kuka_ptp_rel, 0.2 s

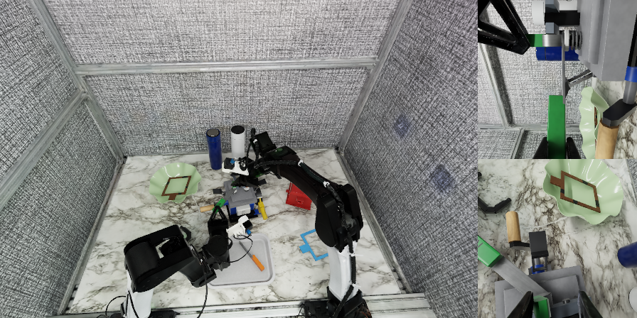R joints 25 117 104 -45 -36 -58, 414 -1 194, 15 72 -68, 98 -1 20, 36. L joints -59 112 31 83 -64 92, 316 65 145, 100 7 1, 1 1 -100, 14. Camera -124 6 885, 68 -3 -73, -5 -100 -1

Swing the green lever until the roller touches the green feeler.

R: PTP_REL {A1 -0.03, A2 0.09, A3 0.19, A4 -0.17, A5 -0.18, A6 -0.07}
R: GRIP(35.8)
L: GRIP(0.0)
